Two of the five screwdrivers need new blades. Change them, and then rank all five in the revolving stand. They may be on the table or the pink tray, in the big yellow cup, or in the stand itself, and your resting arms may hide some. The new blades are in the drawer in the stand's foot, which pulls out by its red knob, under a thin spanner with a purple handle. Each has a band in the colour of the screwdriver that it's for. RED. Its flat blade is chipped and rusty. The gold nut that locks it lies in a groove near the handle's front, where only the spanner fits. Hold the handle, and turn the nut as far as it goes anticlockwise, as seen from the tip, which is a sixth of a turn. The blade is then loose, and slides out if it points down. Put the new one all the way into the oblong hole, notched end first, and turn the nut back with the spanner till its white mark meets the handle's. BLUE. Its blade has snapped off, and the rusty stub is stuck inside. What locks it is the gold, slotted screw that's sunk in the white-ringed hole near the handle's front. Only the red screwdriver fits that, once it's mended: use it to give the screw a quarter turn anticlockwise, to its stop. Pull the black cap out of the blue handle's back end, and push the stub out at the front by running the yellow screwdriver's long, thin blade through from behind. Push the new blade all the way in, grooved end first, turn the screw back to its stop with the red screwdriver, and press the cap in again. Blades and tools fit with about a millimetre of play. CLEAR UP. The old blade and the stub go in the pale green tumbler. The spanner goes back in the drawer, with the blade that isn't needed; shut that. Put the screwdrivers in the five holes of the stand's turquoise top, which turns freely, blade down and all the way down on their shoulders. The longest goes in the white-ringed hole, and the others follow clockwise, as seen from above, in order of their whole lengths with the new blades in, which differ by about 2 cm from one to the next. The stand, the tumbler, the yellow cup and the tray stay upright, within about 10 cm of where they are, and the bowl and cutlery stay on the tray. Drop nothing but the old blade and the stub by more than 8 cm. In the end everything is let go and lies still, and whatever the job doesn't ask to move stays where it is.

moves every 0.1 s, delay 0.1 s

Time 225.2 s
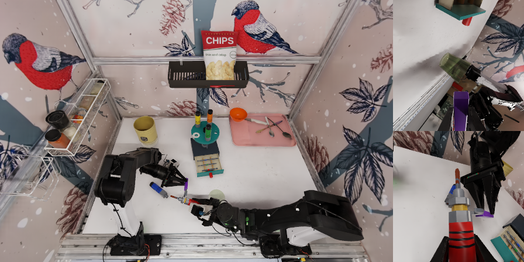C550 R496692316420534549533457584026 L488697339591535477541417537015

hold
hold
hold
hold
R506493489504495498490 L498505514497495505490
R512487478509490494490 L495511529495490510490
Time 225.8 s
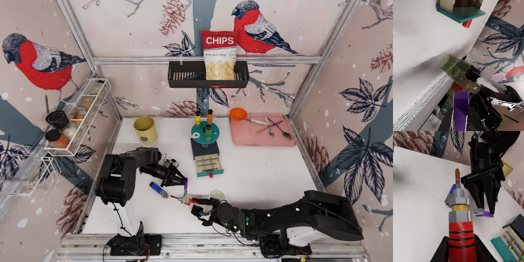C550 R496691315419533549533456584026 L488697340591535477541417537015

R513490479508491493490 L495511529495490510490
R524500491509491489490 L495512529495489511490
R534514506509492484490 L496513527493488512490
R540518512509491482490 L496513528493487513490
R540512516509491483490 L496509526494486514490
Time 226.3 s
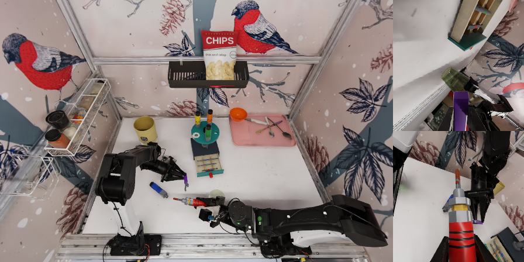C550 R502680313415527545525447581026 L486700349589543485545424547015

R537512513509488483490 L497507522494486514490
R536516511507487482490 L498504518495487514490
R536518510506486482490 L499498515496486514490
R534518508506485482490 L500493513497486514490
R531514507505484483490 L500491511497486514490
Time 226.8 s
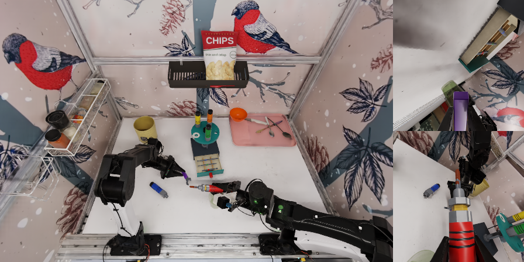C550 R519674326416529545514432572026 L485703355582557493548439563015

R531512506505483485490 L499492509497486514490
R531510506506482486490 L498493508496485515490
R530513503505482487490 L498491508497485514490
R527524498503482489490 L498489508497485514490
R524534495502482491490 L497488509497485514490
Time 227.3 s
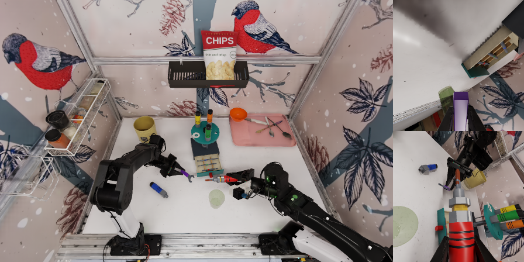C550 R534674335416536542498422563026 L484701355572570499547453575015

R522541493500483492490 L497488508497485514490
R521548492499485493490 L495489506497484515490
R521552490498486494490 L494490505496484515490
R518549490497487496490 L493490506497484514490
R510546488497489498490 L491490507496483516490
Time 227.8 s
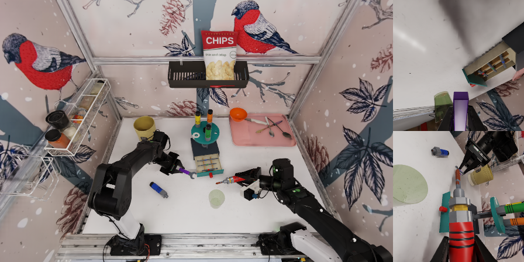C550 R545686340416541536485420558026 L483699357559581502542467584015

R502542486497491500490 L488491507495481518490
R498531485496493501490 L485493509495480519490
R497519488496495502490 L481497509494478520490
R498509491496496502490 L474504510493477521490
R498510489494496502490 L470511512491477522490
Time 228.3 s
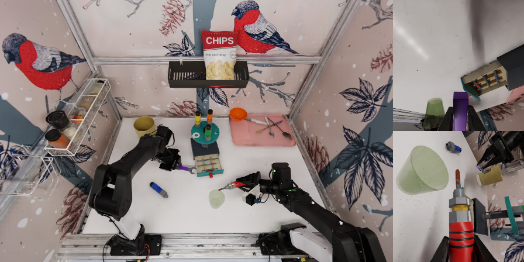C550 R546694339415541533481418554026 L479697359540591506529481594015

R499513488492497501490 L464519513491478522490
R499514488491498501490 L460524515492479521490
R500513489492498501490 L463521512494483517490
R500509491494499500490 L461521513496484516490
R500505494495499500490 L464520514497486515490
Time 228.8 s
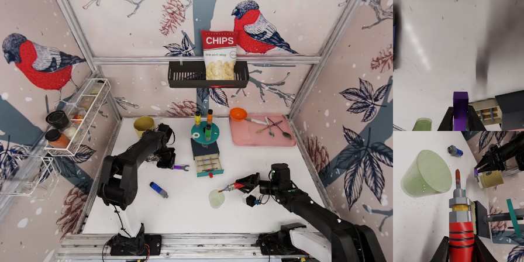C550 R545696337414541529481420557026 L468705364520598500512497599015

R500503497 L467520514498487514490
R500501498 L472517513498490512490
L480516509500492509490
L487514508502495507490
R500499501 L492514506502496506490
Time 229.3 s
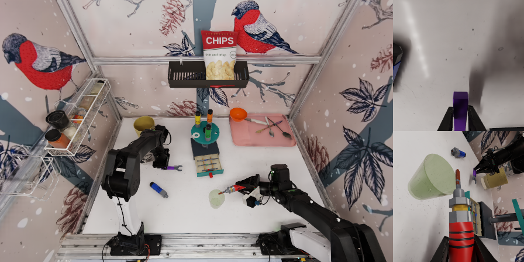C550 R546697336414542527480422559026 L460712367511599497503502600015

R500498502 L493516505502496505490
R500498502 L493518502501496505490
R500498502 L493516501501497505490
R500498502 L494515501501497504490
R500498502 L494514502501497504490
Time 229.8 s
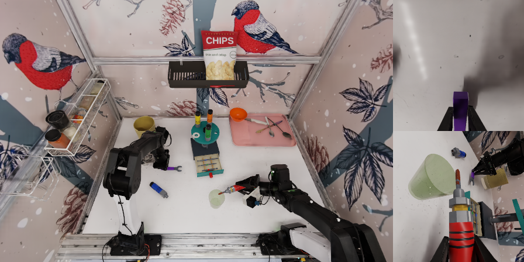C550 R546697336414542527480422559026 L459715368510600498502502600015

R500498502 L494514501501497504490
R500498502 L494512501501497504490
R500498502 L494509500501497504490
R500498502 L494507500501497504490
L494506500501497504490
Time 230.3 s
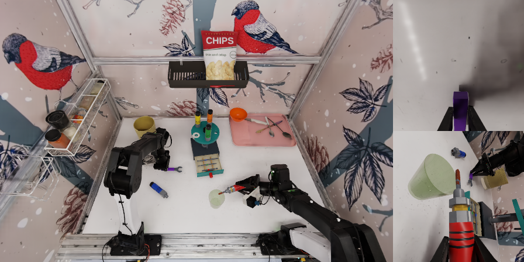C550 R546697336414542527480422559026 L460718368510600498502501600015

L494506499501497504490
L494506499500497504490
L495504499500498503514
L497502501501499502512
L498501501501499501510
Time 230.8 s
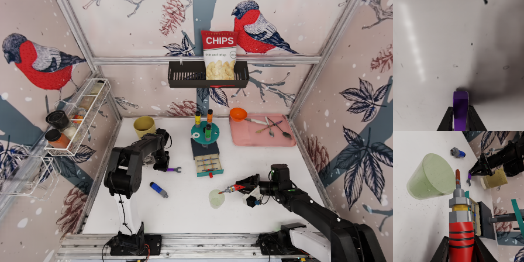C550 R546697336414542527480422559026 L458719368507600499500501600026

hold
hold
hold
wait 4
R498500499503500494490
R497499498505500487490
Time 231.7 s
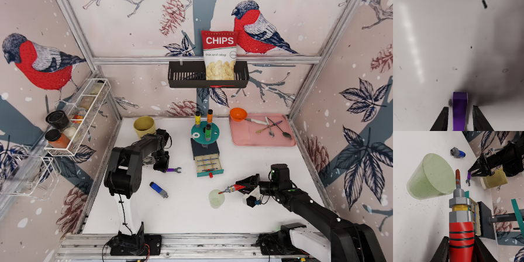C550 R546697336414542527480422559026 L458719368506600499499501600026

R497498498507501482490
R499500498508502479490
R502505498506503476490
R504509498505504475490
R504506499506505474490
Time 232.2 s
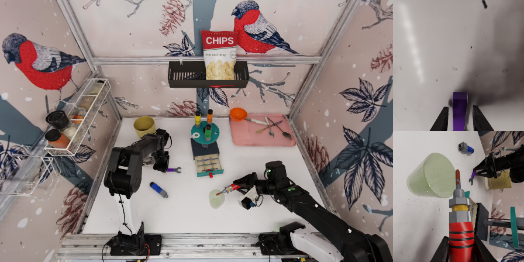C550 R542693335423556530462422549026 L458719368506600499499501600026

R505504499507505474490
R504501500508506474490
R505499501509506475490
R505499501509507475490
R505499502509507475490
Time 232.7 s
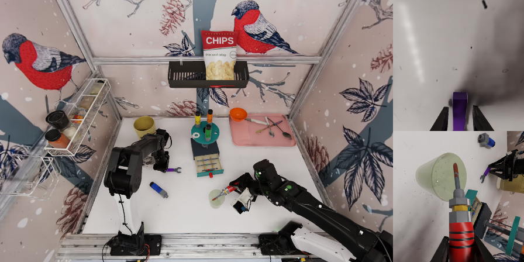C550 R539691333440571536441430540026 L458719368506600499499501600026

R505500503509508474490
R505498503510508474490
R504497503510508475490
R504495503511508475490
R506496504510508478490
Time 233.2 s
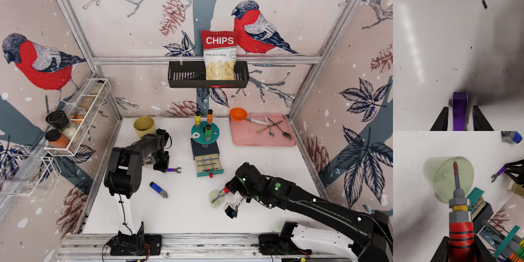C550 R534689331461582543423446533026 L458719368506600499499501600026

R507496504510508481490
R509497504509507483490
R508497503508506486490
R509497504507506490490
R510498504506505493490
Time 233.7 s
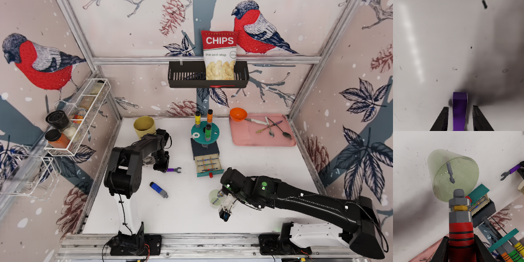C550 R533688331477584550415458532026 L458719368506600499499501600026

R510499504505504495490
R508499503504503496490
R506499502503503497490
R505499502503502497490
R504499502503502498490
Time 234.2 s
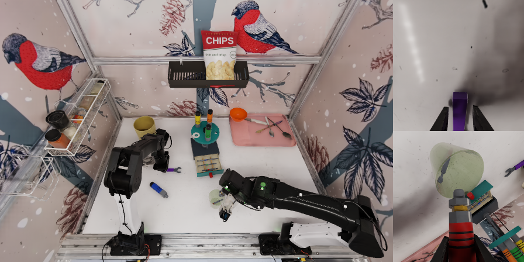C550 R534688331481583552415459533026 L458719368507600499499501600026

R503499502
R502500501
hold
hold
hold
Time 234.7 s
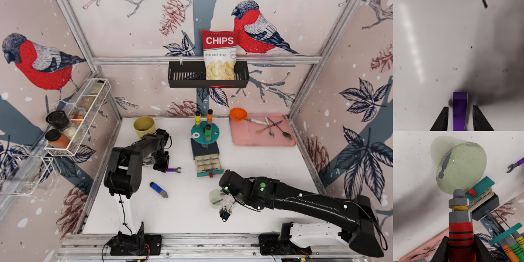C550 R535687332482582554415460533026 L458719368507600499499501600026

hold
R500492499 L502485499
R500484499 L504471498499501500500
R500475499 L508466498502508500489
R499471499 L512467499506515500489
R505486508498501508490 L514478495508520501494
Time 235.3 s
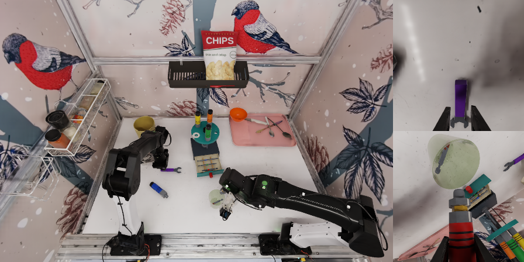C550 R534681332481582554415459533026 L458711368507600501502499600016

R510501516496502515490 L516487494509524502500
R512512522495502521490 L515495495510526502500
R506514523496500526490 L513497499511527503500
R495511523498497529490 L513496503513527503500
R491508524499496532490 L514495506515528502500
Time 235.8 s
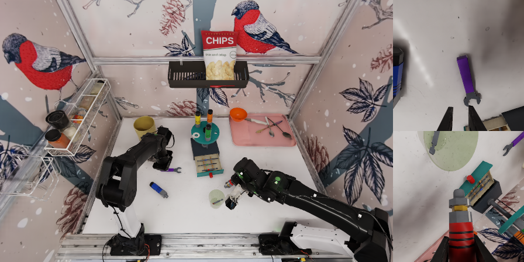C550 R543686340472580552429446545026 L464707363508599507531490595016

R489504525500495533490 L514495507515528502500
R489501526501495534490 L514494508516528502500
R488499526502494534490 L516494508516528502500
R488498526503494535490 L517494508516528502500
R489499526503494534490 L518494509516528502500
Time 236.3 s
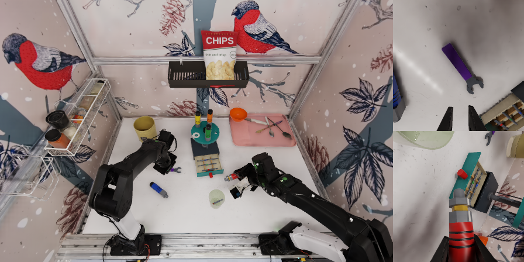C550 R547694350450569551453428551026 L468706361512598518559478578016

R491499525503495534490 L518494510516528502500
R492496526504496535490 L519495510516528501500
R493494526505496535490 L520494510516528501500
R495492526505497535490 L522494510516528500500
R497489526506497534490 L523493510517528500500
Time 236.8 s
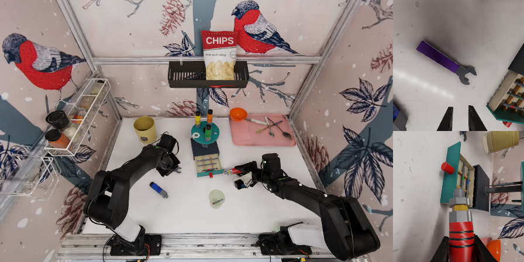C550 R549703360431551552484420558026 L472705360517595526580471553016

R499488526507497534490 L524493510517529499500
R500487525508497534490 L524492510517529499500
R498482515509496525490 L525492511517529499500
R496475505511495517490 L526492511517529499500
R495468499512495510490 L526492511517529499500
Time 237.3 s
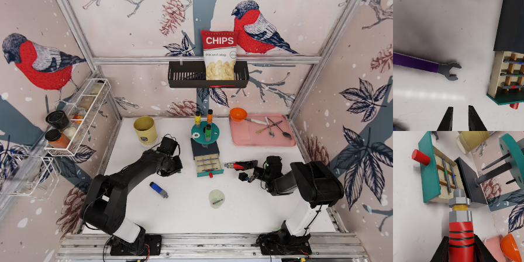C550 R550706370421529554512420559026 L478704360527591531592466521016

R497477497509495506490 L526492511518529498500
R498487495505496504490 L527491510518529498500
R499491495503497503490 L527491510518530498500
R500494495502498502490 L528490511518530498500
R500497497 L528491511518530497500
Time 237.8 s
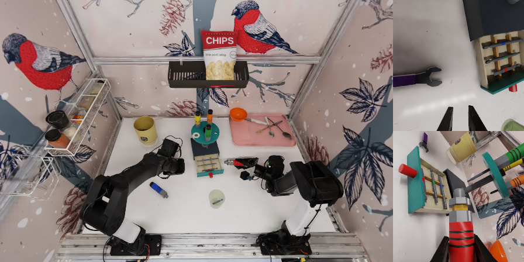C550 R549701369418521553514417554026 L483704360537587533593465487016

R500498499 L529493510518530498500
R500498500 L529495509517530498500
L530497508517530498500
L529500508516530498500
L529500509516530498500
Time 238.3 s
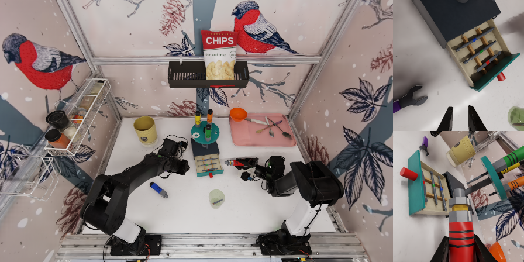C550 R549700369418520553514417553026 L490703361548582532583469453016

L530500509516530498500
L531498510517530498500
L532495512518530497500
R501502500 L533492514519531496500
L533491515519531496500
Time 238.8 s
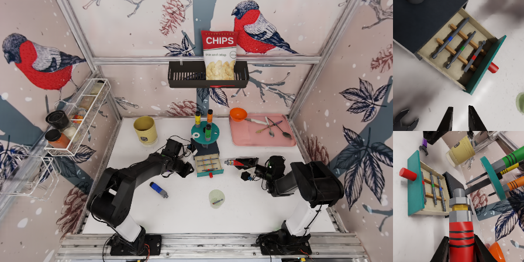C550 R549700369418520553514416553026 L496705361556579524564477427016

L534493514518531496500
L533494512518531496500
L533496510517531496500
L531497509516530496500
L526498507512523496500
